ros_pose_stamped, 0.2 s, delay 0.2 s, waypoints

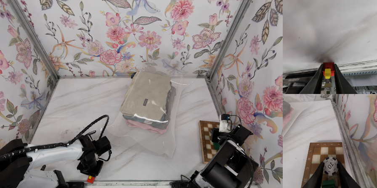R 275 -473 64, 74 -10 -66, -14 -99 -1, 38. L 71 175 20, -20 7 -98, -26 -97 -1, 27. Camera -133 -67 876, 64 0 -77, 0 -100 -1
right_pose: {position: {x: 0.2746, y: -0.4729, z: 0.0641}, orientation: {x: 0.910, y: -0.065, z: 0.409, w: 0.025}}
right_gripper: {position: 0.0384}
left_pose: {position: {x: 0.0713, y: 0.1748, z: 0.0204}, orientation: {x: -0.986, y: 0.129, z: 0.105, w: 0.019}}
left_gripper: {position: 0.0270}

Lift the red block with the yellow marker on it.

right_pose: {position: {x: 0.2738, y: -0.4720, z: 0.0496}, orientation: {x: 0.910, y: -0.070, z: 0.408, w: 0.028}}
right_gripper: {position: 0.0279}
left_pose: {position: {x: 0.0708, y: 0.1750, z: 0.0201}, orientation: {x: -0.986, y: 0.131, z: 0.104, w: 0.020}}
left_gripper: {position: 0.0194}
